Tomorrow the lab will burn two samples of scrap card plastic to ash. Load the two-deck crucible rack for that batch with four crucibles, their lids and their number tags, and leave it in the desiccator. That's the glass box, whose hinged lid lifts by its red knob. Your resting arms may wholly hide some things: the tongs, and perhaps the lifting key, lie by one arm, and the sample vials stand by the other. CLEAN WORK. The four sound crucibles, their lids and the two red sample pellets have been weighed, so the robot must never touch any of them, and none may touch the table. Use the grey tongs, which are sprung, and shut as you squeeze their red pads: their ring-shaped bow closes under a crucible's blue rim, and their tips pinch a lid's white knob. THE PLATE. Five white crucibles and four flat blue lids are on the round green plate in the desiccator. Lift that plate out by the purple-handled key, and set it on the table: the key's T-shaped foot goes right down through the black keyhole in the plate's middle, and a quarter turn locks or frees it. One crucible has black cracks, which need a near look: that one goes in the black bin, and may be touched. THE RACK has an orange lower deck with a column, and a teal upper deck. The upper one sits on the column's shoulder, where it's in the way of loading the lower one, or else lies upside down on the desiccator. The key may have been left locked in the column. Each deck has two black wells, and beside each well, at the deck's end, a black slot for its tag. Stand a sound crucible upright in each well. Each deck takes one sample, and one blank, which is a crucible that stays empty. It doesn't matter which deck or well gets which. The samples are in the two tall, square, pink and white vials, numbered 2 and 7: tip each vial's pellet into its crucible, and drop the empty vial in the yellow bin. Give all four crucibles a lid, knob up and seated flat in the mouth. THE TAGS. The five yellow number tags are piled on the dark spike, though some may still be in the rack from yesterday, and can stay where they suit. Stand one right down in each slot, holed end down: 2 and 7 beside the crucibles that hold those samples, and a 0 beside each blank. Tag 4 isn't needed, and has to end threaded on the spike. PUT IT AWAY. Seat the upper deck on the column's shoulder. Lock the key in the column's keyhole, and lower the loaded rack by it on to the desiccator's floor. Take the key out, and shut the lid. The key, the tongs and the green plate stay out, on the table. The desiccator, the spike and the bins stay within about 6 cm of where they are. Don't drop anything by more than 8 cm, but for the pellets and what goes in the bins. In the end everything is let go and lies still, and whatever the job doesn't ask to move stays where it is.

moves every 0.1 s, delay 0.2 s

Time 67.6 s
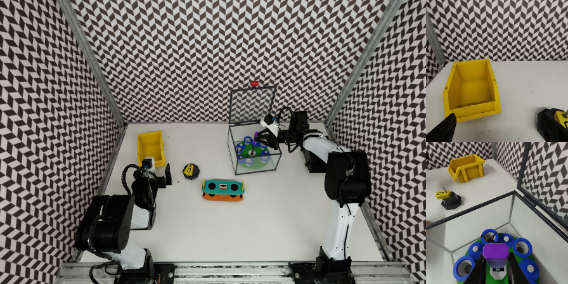C551 R548685405416541534538501592021 L442691376502516599600499498095

R500495498
R500495498
R500495499
R500495499
R500495499
R500496499
R500495499
R499499499
R499502500
R499504500
R500506501
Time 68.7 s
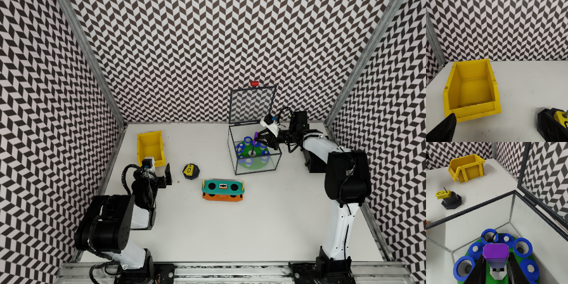C551 R548686405416542534538501592021 L442691376502516599600499498095

R500509501
R500511502
R500510502
R500508502
R500508502
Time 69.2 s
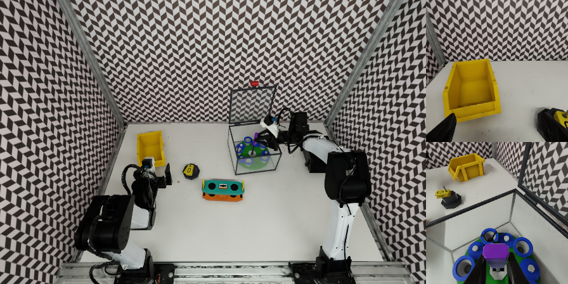C551 R548686405416541534538501592021 L442691376502516599600499498095

R500507502
R500507502
R500507502
R499507502
R499506502
R500505503
